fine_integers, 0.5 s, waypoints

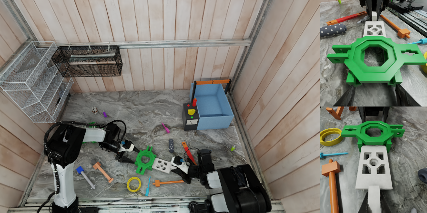R 192 -147 23, 30 81 -51, 94 -34 0, 14. L 267 54 21, -31 -85 -43, -94 34 0, 61. Camera -115 -96 903, 63 1 -78, -2 -100 -3
19201,-14729,2317,-19040,-13253,-10866,1387,26664,5388,2061,12077,-17182,7617,6072

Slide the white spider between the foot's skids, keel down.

19894,-13164,2405,-19045,-13211,-10921,0,26661,5389,2056,12078,-17184,7614,6032
